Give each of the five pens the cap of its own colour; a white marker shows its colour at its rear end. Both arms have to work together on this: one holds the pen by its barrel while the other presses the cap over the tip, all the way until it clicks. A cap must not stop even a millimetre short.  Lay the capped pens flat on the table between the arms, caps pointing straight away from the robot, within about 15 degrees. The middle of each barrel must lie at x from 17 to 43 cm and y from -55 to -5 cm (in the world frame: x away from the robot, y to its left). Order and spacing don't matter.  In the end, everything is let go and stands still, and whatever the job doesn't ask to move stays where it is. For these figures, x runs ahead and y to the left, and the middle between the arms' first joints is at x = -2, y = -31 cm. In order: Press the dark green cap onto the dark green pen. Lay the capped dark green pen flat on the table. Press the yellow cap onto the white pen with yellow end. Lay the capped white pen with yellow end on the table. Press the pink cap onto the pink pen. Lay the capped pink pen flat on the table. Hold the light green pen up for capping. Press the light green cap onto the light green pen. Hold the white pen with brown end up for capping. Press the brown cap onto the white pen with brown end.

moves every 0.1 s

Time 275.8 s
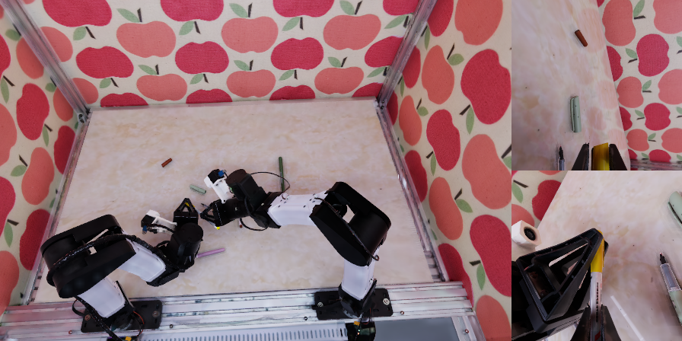C558 R462711349416552513548561563009 L452713355490525596520406527026

L500499500501500499519
R501503496497499499492 L486498502502492501500
R502504495496499499492 L482497502502490502500
R502504495496499499492 L483498501502491503500
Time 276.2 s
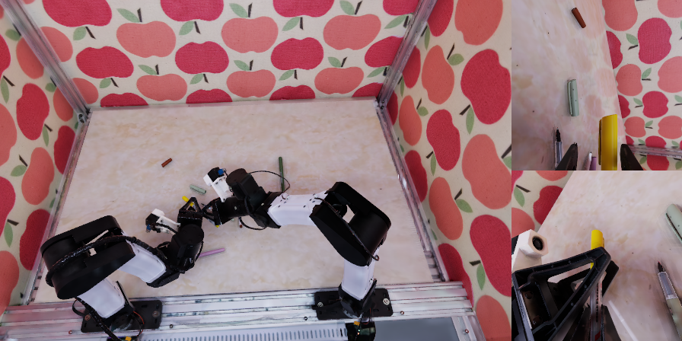C558 R461710350415551515547560564009 L454713354495526596518405526036

R502504495496499499492 L480494497502491503500
R502504495496499499492 L479490491501493503500
R507503500498502497492 L476490482501495502500
R511501506500505496492 L474493475500496502500
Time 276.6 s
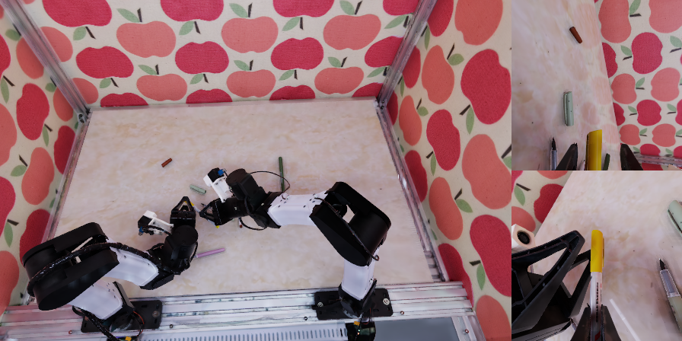C558 R462710349416552514548561563009 L449709352490523597516404524036

R525502522505513492492 L479499479498497504500
R538502536511520488492 L487501486498498505500
R555512553516529481492 L492505494498498505500
R565522563518535475492 L494510495497498506500
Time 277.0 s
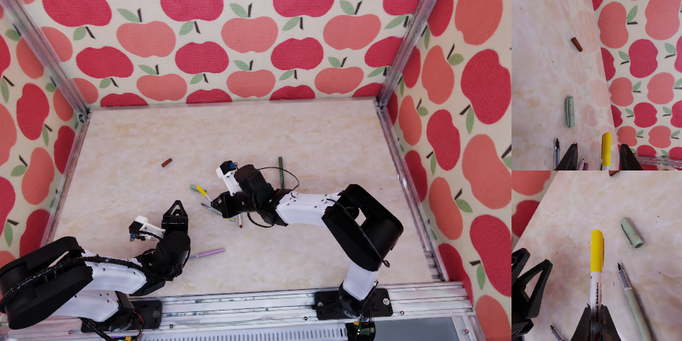C558 R472710360425557533564550558009 L446708349489523597515404524036

R573527569518539470492 L495510496497498505500
R579526571516541466492 L496508497498498504500
R578523568513540465492 L496507497498499504500
R575520566511539465492 L496506497498499504500
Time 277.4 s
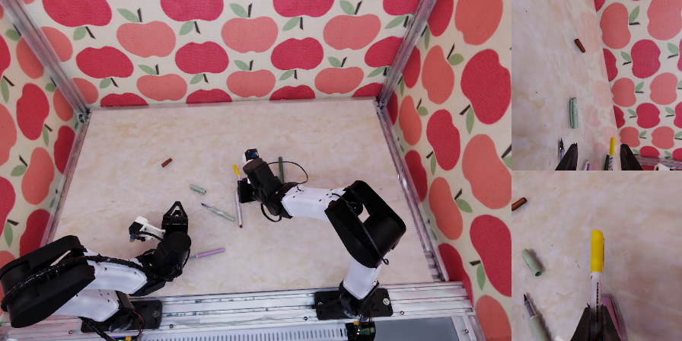C558 R494715380462567564592522533009 L445709349489523597516404525036

R562522554508532470492 L497505497499499504500
R554525541505526474492 L497505497499499504500
R539528523502518481492 L497505498499499504500
R526528513501512487492 L498502499
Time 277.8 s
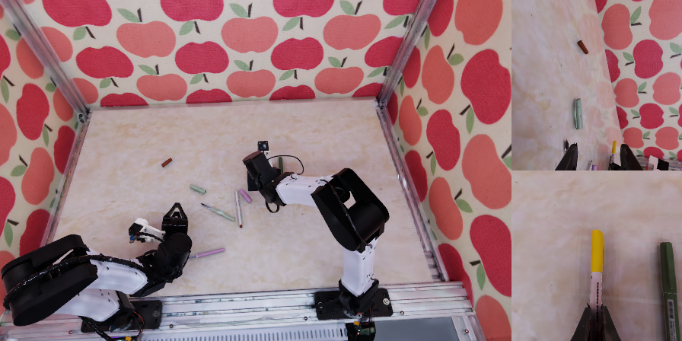C558 R507722391491570571599501512009 L445710348488524596518405526036

R517522507502508491492
R511518506502506494492
R509511506503505496492
R508508505503504497492
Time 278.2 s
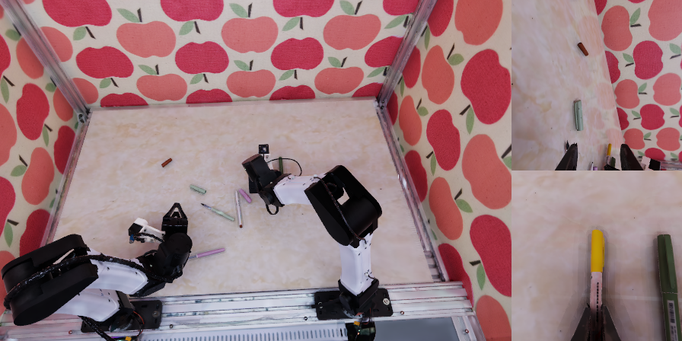C558 R509726392495570571600497510009 L444710348487524596519405526036

R508506504502504497492
R509507502502504496492
R510508502501504496492
R510508502501504496492
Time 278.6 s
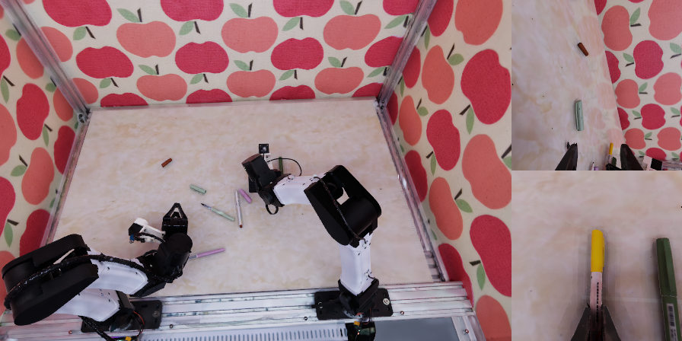C558 R509726392496569572600497509009 L444710348487524596519405526036

R508508501501503496492 L504500501498500501500
R507506500500502497492 L508501503496501502500
R504503500500502499532 L519503507490502506500
R503501499500501499532 L529503511486503509500
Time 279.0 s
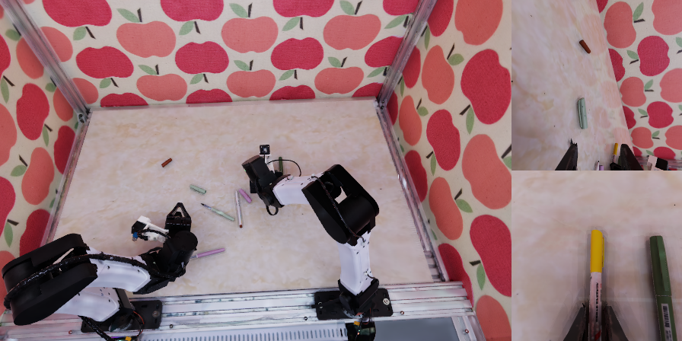C558 R511727393499568573600494506027 L448710349486527595524408530036

R502490499500500500523 L541507513480504514496
R501480499 L544516512474506520500
R503467499499497500500 L545525510469506525500
R506454499500494500500 L542527508467506528500
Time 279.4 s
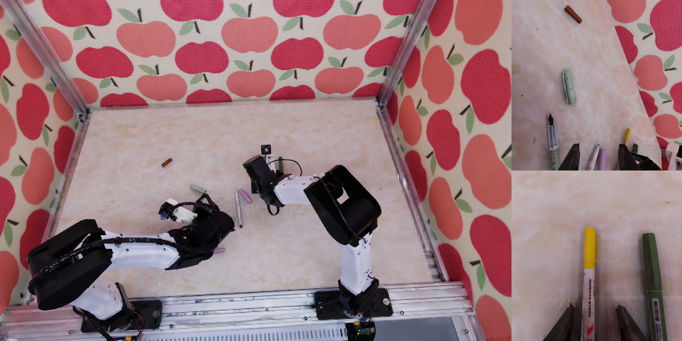C558 R513725392501569572600493506038 L465709356485542589541420544032

R515448500501485502500 L540527506466506529500
R522450499501475502500 L537525504466506530500
R536468493499461501500 L535523502466505531500
R543485488498450500500 L533522500467505532500
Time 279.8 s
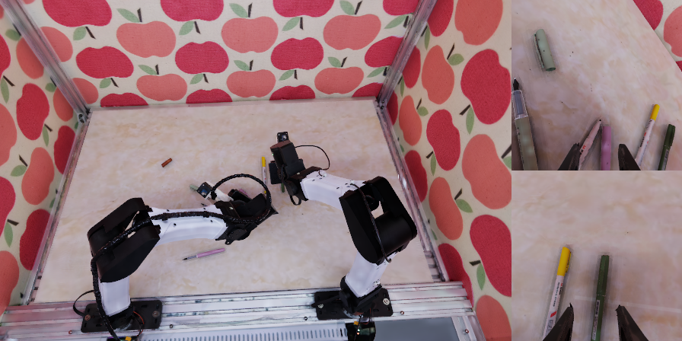C558 R527713393489569571598494521038 L484714362477559577561447559032

R539501486499444500490 L530520499467505532500
R529507486501440502490 L525518497468505533500
R511501484503444504492 L515514494471504531500
R500497483503450505500 L506510491474504529500
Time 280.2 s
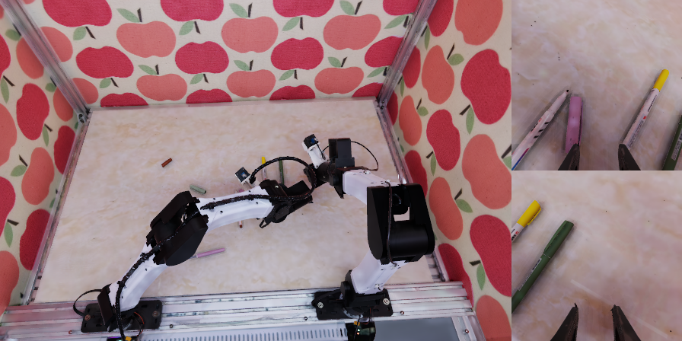C558 R545717392464572560582494557030 L501718367466568565573476563032

R487493484502462505500 L493506486479502524500
R483487489503473506500 L486502485484501519500
R482487491502482506500 L481500484488500514500
R484489492500487506500 L483498486491500510500
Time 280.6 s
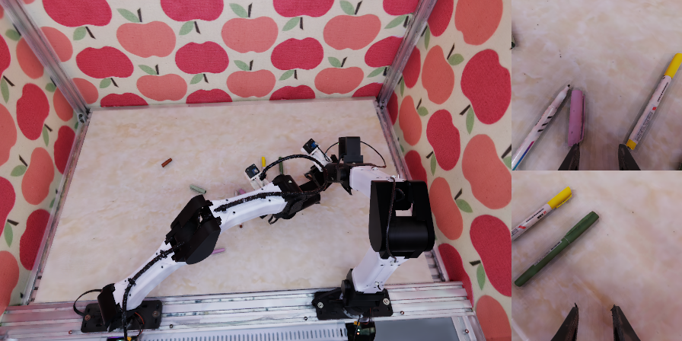C558 R543717389452571552568493573030 L502719366458570558577493564032

R486490494500490505500 L487499489493500508500
R487490496500492505500 L489499491494499506500
R488490496500493505500 L490499492494499505500
R489491497500495505500 L491499492495499505500
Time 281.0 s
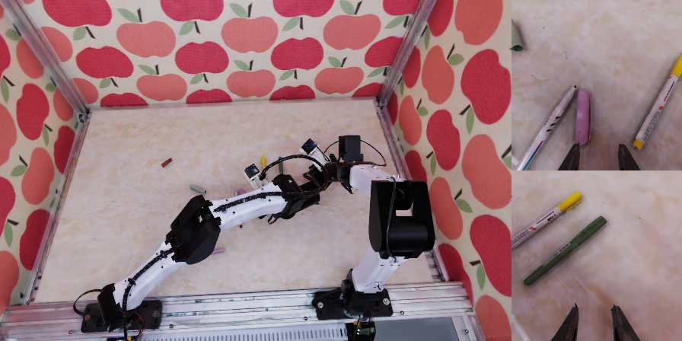C558 R541716389448570549565494576030 L501719365457570557577496563032

R492494497499496504500 L492501493496499504500
R495497498499498503500 L493501495497499504500
R498498499 L495501497498499502500
L497501498
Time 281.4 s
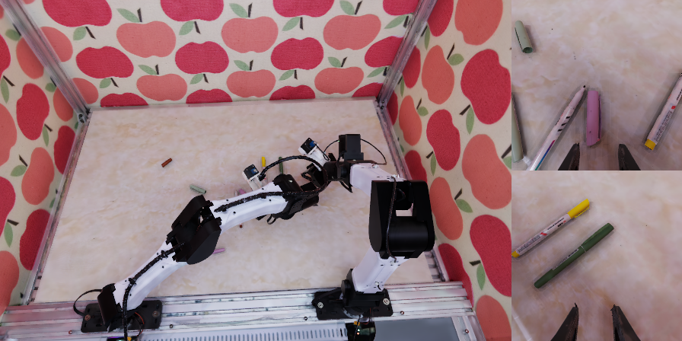C558 R540715388444568547563497578030 L499719364454570554577501564032

L499500500
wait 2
L499497502
L498494503
L494491506
L491489510
L490499511501501499500
L488509512
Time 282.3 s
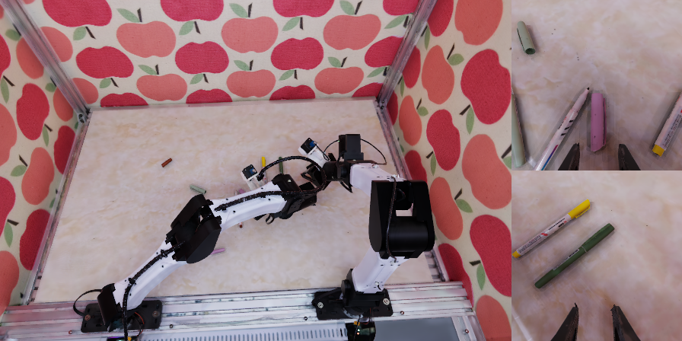C558 R540715388444568547563497578030 L496721364452570553577505564032

L492512511
L501508512504502495500
L506502511505502494500
L505503509503501495500
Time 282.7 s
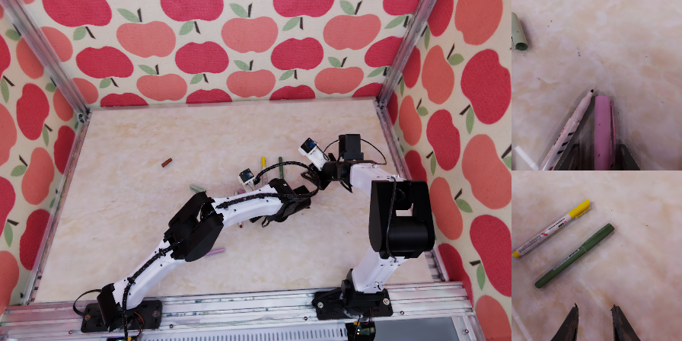C558 R540715388444568547563497578030 L494727365452569553577505563032

L504502508503501495500
L503503507502501496500
L502503506501501496500
L502503506500501497500
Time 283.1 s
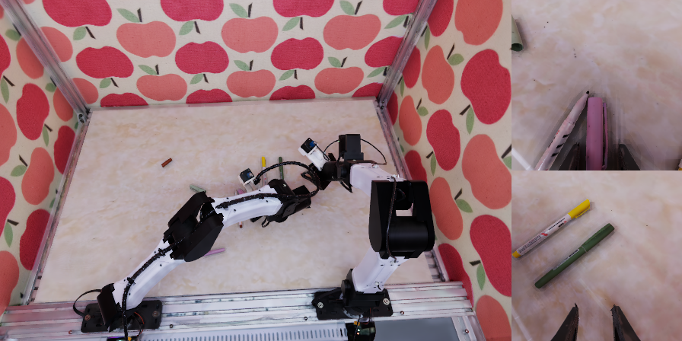C558 R540715388444568547563497578030 L495727366452569555578503563032

L502503505500500497500
L502503505500500496500
L502503505500500496500
L502503505500500496500
L502503504500500497469
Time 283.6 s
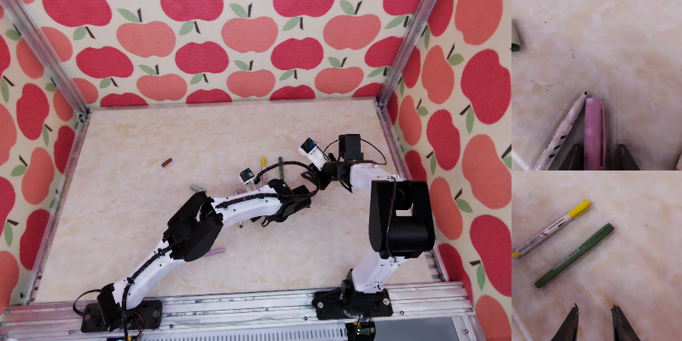C558 R540715388444568547563497578030 L495727367454569556578501563024

L501503503499500497469
L498502500498500500486
L498502499498500500486
L498502499499499500486
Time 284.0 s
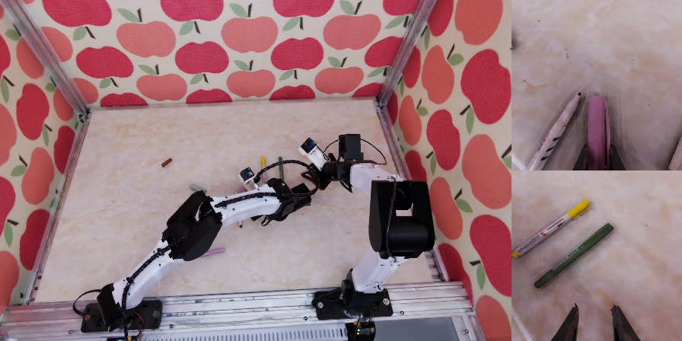C558 R540715388445568548563497578030 L496727367455570556578500562016

L498502499
L498502499
L498489499
L498476499
L496462498499502501490
L494449498499505502490
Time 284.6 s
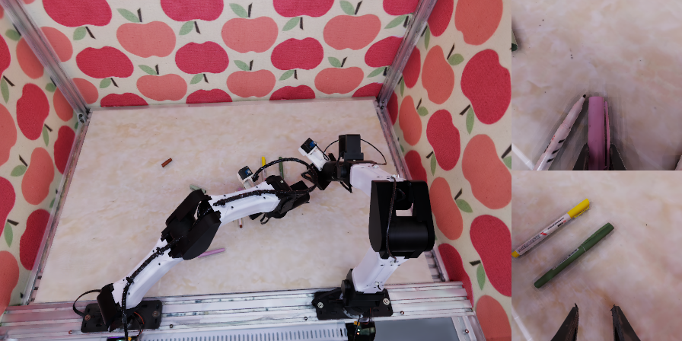C558 R540715388445568548563497578030 L494726367455572553578503563016

R495496496500498500500 L487444498499514505490
R490492491500496500500 L479443497499522508490
R476490478500490500500 L468451497499533512490
R463488465500485500500 L467459502500542513490
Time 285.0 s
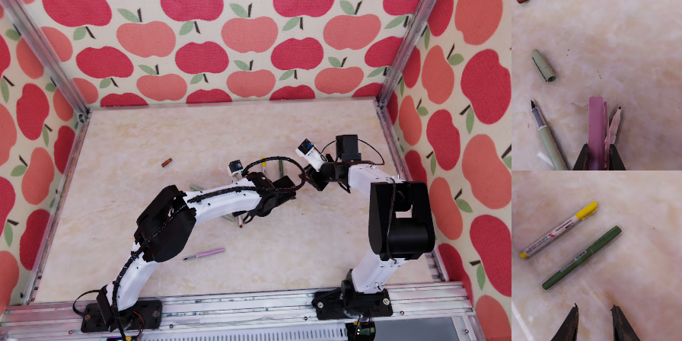C558 R536714386443568545559497580030 L482716363459573554588516545016

R448490449500478500500 L467466505502548514490
R440493440500474500500 L473467511505552514490
R435498434500472500500 L477467514508554514490
R435502433499471501500 L479467515511555515490
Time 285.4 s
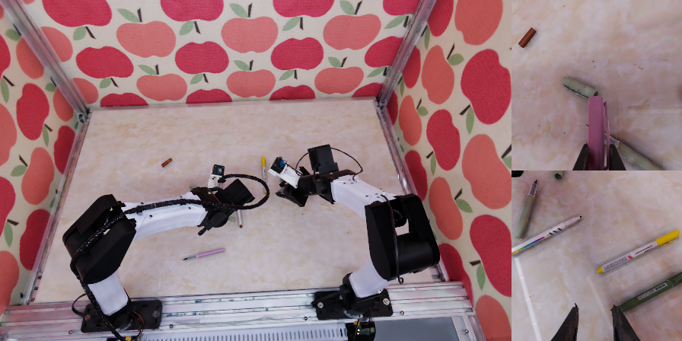C558 R514713367433569528535496593030 L464714360477574563595532498016

R436506434499471501500 L480467515514555515490
R437508437500472501500 L480467515517555515490
R435507439501472502500 L480467515520556515490
R435508441501473502500 L481467515523557514490
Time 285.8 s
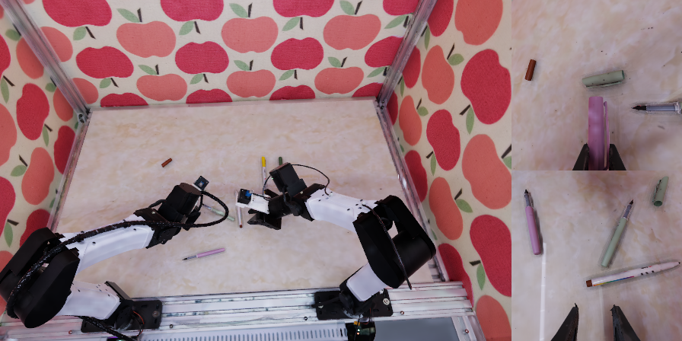C558 R492716344428569504502497600030 L448715359502572570578543454016

R440511447500476501500 L482467514526558512490
R443508454501478501500 L482467513529559511490
R452501470502484503500 L484473511532560510490
R461497481503489504500 L486479509534562509490
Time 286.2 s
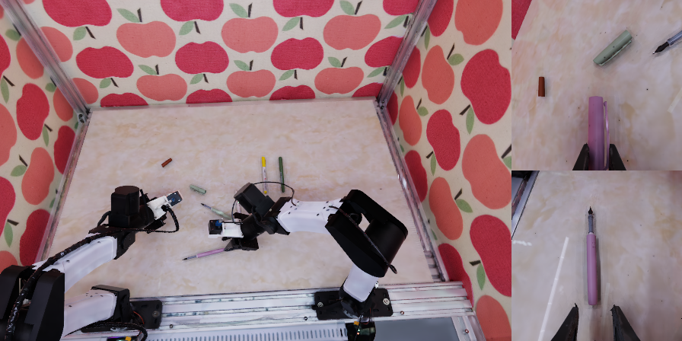C558 R475721326430570485477499597030 L432716359530564570549553431016

R476496492502494503500 L492478507533558507490
R485495499502497502500 L497474505532554505490
R491495502 L505467507530543504490
R492495503 L507465510526533503490
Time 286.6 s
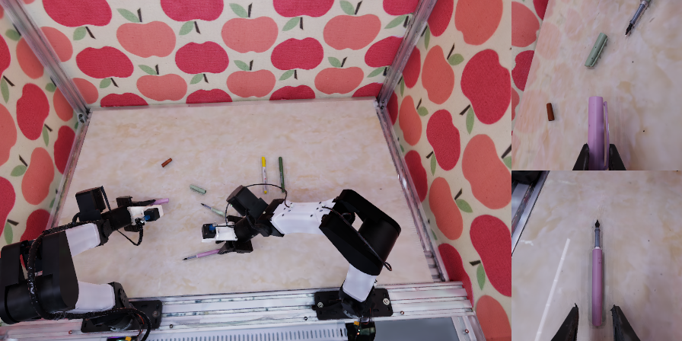C558 R472721324430569483474498597030 L426715359558551563519567428016

R493496502 L509473507519522502490
R493496502 L508481506512513501490
R495497501 L506485506508508501490
R497499501 L504486508506505501490
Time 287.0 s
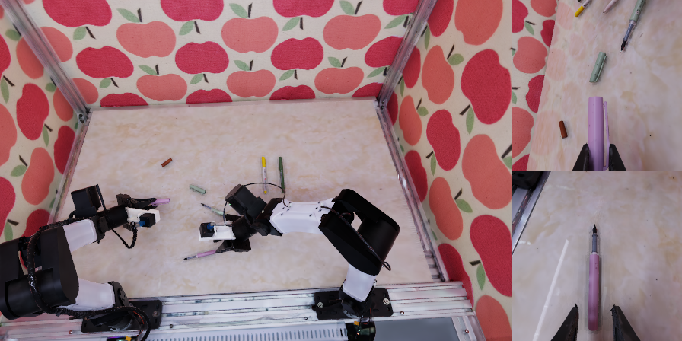C558 R471720325429568483474496597030 L428713358566546559510573433016

L502487509505503501490
L501487511505502501490
L501488510505502501490
L501492506503501501490
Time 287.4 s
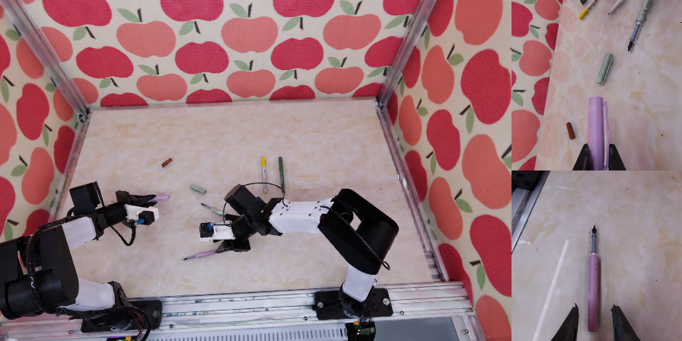C558 R470720325429568483474497596030 L428710359567544560508576435016

L501496503
L502498502
L501498502
L500499502
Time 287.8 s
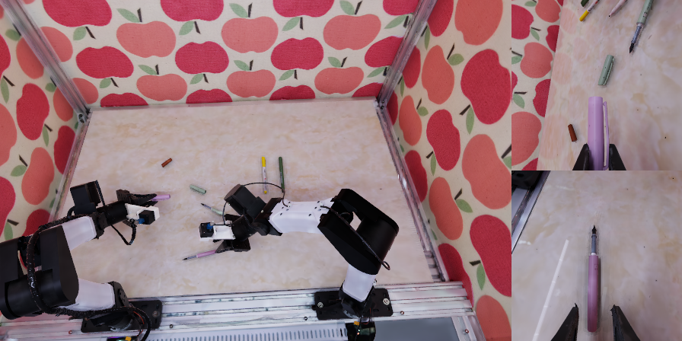C558 R470720325429568483474496596030 L428710360567544559508576435016

L499499501
hold
hold
hold
R498500499 L506500499500502500490
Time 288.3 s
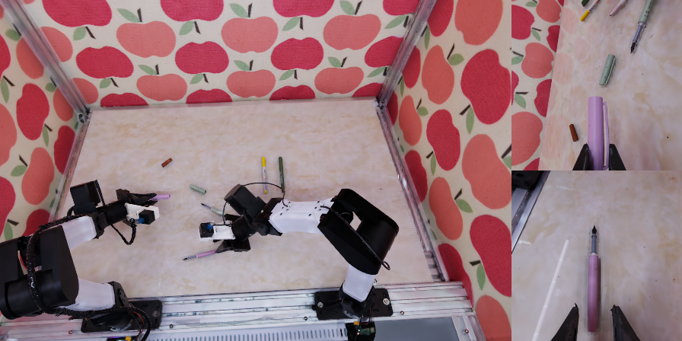C558 R470720325429568483474496596030 L428709360567543560507576436016

R496500498 L513500498500504500490
R491500496 L525500495500509500490
R487501495 L533500493500512500490
R486505496499502500500 L526501494499509500490
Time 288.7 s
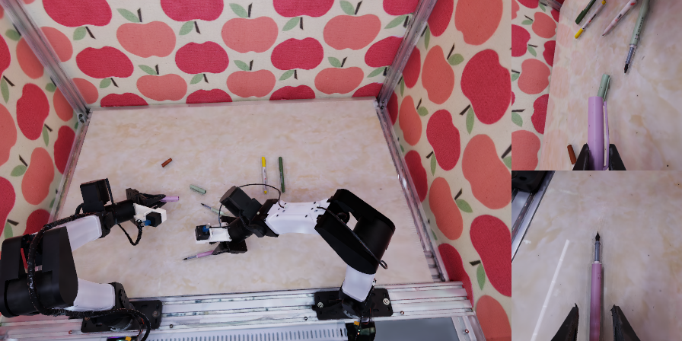C558 R467720323429569482472496596030 L437709358573543552501577436016

R487508497499503500500 L516501496499505500490
R491514500499504500500 L505501499
R494517502499503501500 L501501499
R496516503500503501500
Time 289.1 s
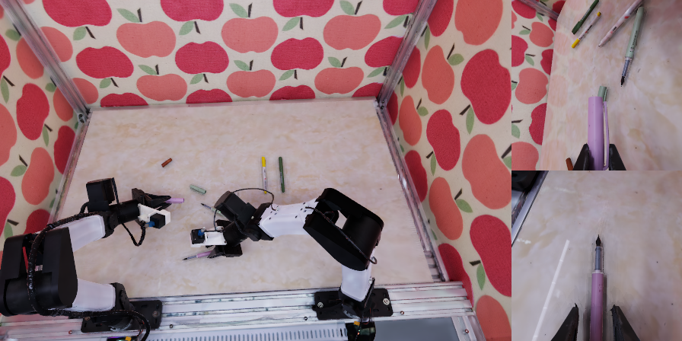C558 R464724322430569483473496596030 L440709358575543550498577436016

R499516502
R501512501
R503511499
R504508498
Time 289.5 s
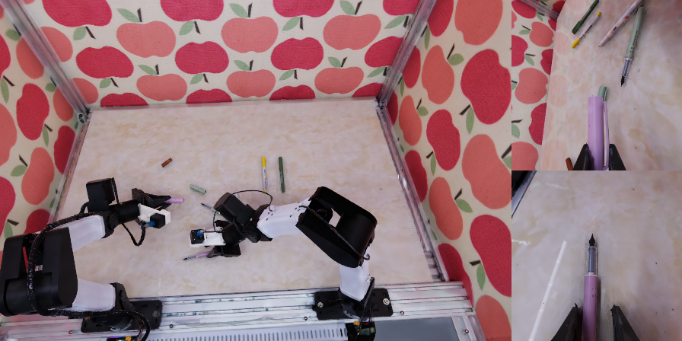C558 R463727324429568484473495596030 L440709358575543550499577436016

R504507498
R505507497
R505507497
R506507497
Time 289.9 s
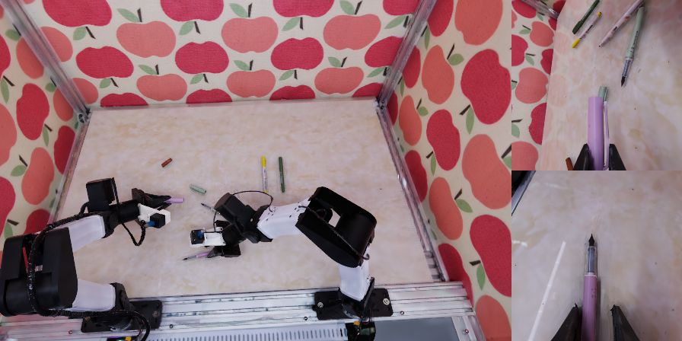C558 R464727323428568484474495596030 L439709358575543550499577436016

R505506497
R502503499499501499471
R503503499499500499471
R503503499499500499490
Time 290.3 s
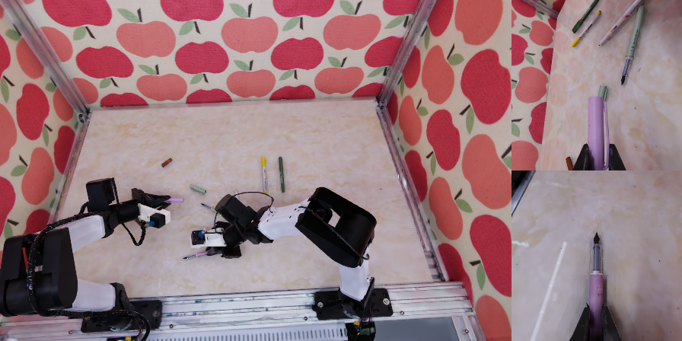C558 R464727323428568484474495597010 L439709358575543550499577436016

R503503500499500499491
R503503500499500499491
R503503499499500499491
R503503499
R503503498
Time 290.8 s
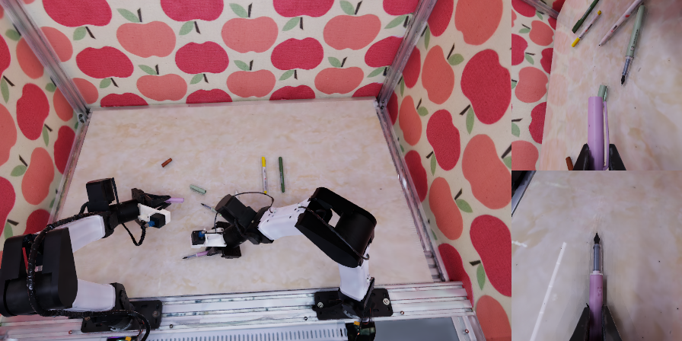C558 R464727323428567484474495597010 L439709358575544550499577436016

R503493499
R502483498
R503471503497502498491
R502460508496503498491
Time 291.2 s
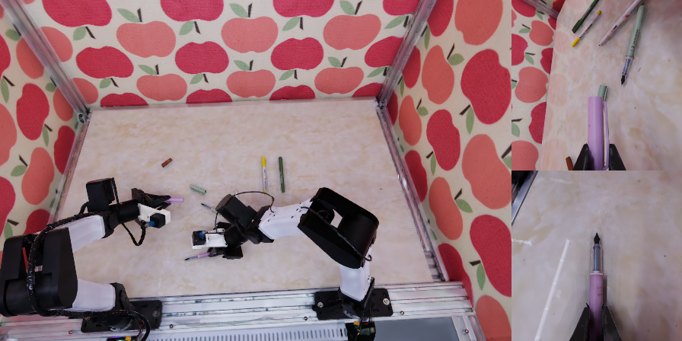C558 R466727322431570483475499597010 L439709358575544550499577436016

R500452528492510500491
R498447544488515502491
R501454558482521502491
R503463562478523502491
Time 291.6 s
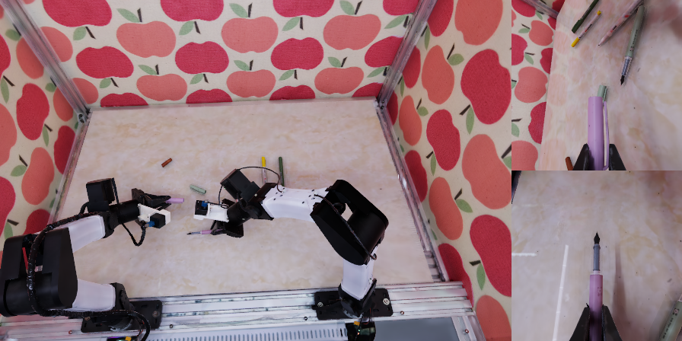C558 R468716339429570488494510599010 L439709358575544550499576435016

R503473551478520503491
R502481537479515503491
R499483517485508503491
R493480506492503504491
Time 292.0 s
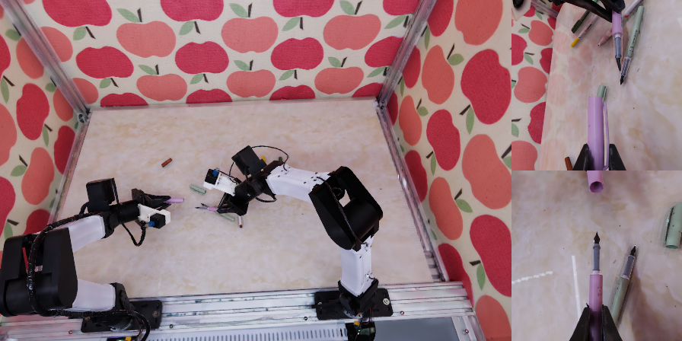C558 R471716353428569490513528595010 L439709357575544550499576435016

R491479501496500505491
R491481501499499505491
R491481502500499506491
R491481503501499506491
